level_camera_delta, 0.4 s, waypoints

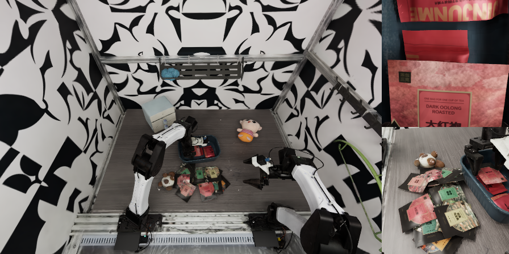R 251 698 302, -90 40 19, 20 0 98, 88. L -2 834 489, 20 98 1, 15 -2 -99, 78. Camera 883, 0 78 63, 100 0 0

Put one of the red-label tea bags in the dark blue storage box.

R500500500499499500500 L501495501501500499499
